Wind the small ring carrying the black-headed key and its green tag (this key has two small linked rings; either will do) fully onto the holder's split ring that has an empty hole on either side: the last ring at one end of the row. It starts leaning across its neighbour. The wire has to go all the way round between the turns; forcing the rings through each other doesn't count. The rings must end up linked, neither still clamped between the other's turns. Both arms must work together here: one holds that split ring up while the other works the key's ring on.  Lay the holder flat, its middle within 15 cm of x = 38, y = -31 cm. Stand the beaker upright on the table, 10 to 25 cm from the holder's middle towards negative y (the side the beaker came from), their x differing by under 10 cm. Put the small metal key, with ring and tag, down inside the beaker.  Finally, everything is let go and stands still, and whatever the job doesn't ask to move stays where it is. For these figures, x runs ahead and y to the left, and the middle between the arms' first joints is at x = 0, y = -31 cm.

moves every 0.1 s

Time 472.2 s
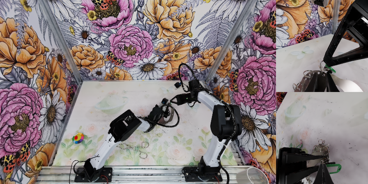C549 R558693397431567528569548554002 L555699396562509578578499438016

R502510502 L499503498
R502509503
R502509503
R502509503
R502509503
R502509503
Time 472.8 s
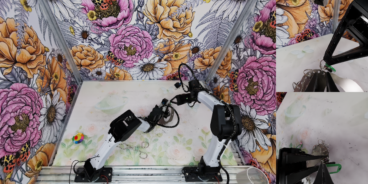C549 R558694397431567528569548554002 L554700396562510578578500438016

R502508503
R502507503
R502504502 L500498501
R502502502 L500497501
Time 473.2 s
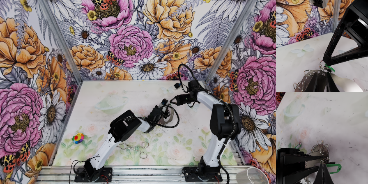C549 R558695397431567528569548554001 L554701396562511578578500438016

R502501501 L500497501
R502501501 L501497501
R502501501 L501497501
R502501501 L501497500
R502501501 L501496501
R502501501 L500496501
R502501501 L500496501
R501501501 L501496501
R501502501 L501496500
R501502500 L501496500
R501502500 L500496501
R501502500 L500496501
R502502500 L501496501
R502502500 L501496500
R501502500 L501496500
R501502499 L500496501
R501502500 L500496501
R501502500 L501496501
R501502500 L501496500
R501502500 L501496500
R501502500 L500496501
R502502500 L501496501
R501502500 L501496501
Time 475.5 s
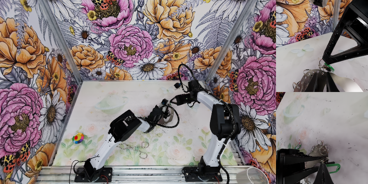C549 R558695398432567528570548554001 L554701396562511578578500438016

L501496500
L500496501
L500496501
L501496501
L501496500
L501496500
L500496501
L500496501
L501496501
L501496500
L501496500
L500496501
L500496501
L501496501
L501496500
L501496500
L500496501
L500496501
L500496501
L501496500
L501496500
L502496501
L502496502
L503496503
L503497503
L504496504
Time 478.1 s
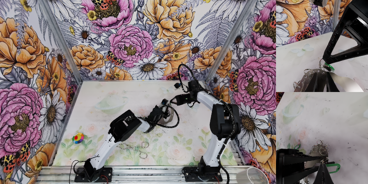C549 R558696398432568528570548553001 L554701396562512578578500438016

L505496504
L505496503
L505496503
L504497503
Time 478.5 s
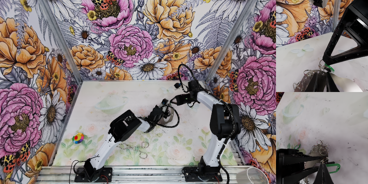C549 R558696398432568528570548553002 L554701396562512578578500438016

L503497503
L504497503
L504497503
L504497503
L503497503
L503497503
L503497503
L503498502
L503499502
L503499502
L502499502
L502499502
L502500501
L503500501
L503499501
L502500502
L502500502
L502499502
L502499501
L502500501
L503500501
L502500502
L502499502
L502499502
L503499501
L503499501
L502500501
L502500502
L502500502
L502499502
L502500501
L503499501
L503500501
L502499502
L502500502
L502499502
L502500502
L503500502
L504500502
